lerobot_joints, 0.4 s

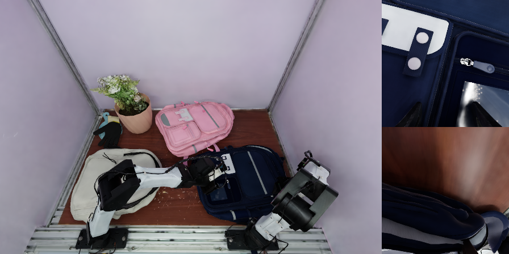R joints -46 92 55 -65 -9 39, 164 -439 53, -3 26 -97, -100 -5 2, 21. L joints -63 120 79 -10 3 4, 235 -167 48, 24 -58 -78, -92 -38 0, 57. Camera -120 -71 876, 64 2 -77, 1 -100 -1
{"right_j1.pos": -46.5, "right_j2.pos": 91.7, "right_j3.pos": 55.0, "right_j4.pos": -65.2, "right_j5.pos": -8.7, "right_j6.pos": 39.1, "right_grip.pos": 24, "left_j1.pos": -63.2, "left_j2.pos": 120.4, "left_j3.pos": 78.9, "left_j4.pos": -9.6, "left_j5.pos": 2.5, "left_j6.pos": 3.9, "left_grip.pos": 66}

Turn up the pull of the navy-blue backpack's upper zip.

{"right_j1.pos": -46.1, "right_j2.pos": 91.7, "right_j3.pos": 54.4, "right_j4.pos": -63.4, "right_j5.pos": -8.0, "right_j6.pos": 39.1, "right_grip.pos": 24, "left_j1.pos": -63.2, "left_j2.pos": 121.7, "left_j3.pos": 77.8, "left_j4.pos": -12.1, "left_j5.pos": 2.5, "left_j6.pos": 4.2, "left_grip.pos": 65}
